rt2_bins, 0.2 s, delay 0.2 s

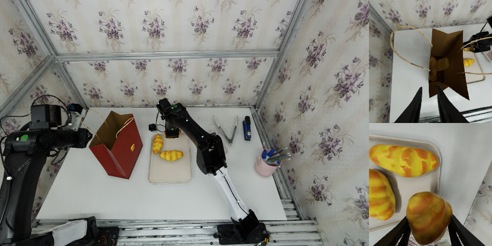R 472 -9 91, 31 8 -95, 95 4 32, 60. L 289 301 310, 64 -9 -76, -14 -99 0, 25. Camera -136 -67 862, 66 -1 -75, -2 -100 0

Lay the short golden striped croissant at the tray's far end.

0 128 128 113 125 133 128 133 128 128 128 128 128 128 189
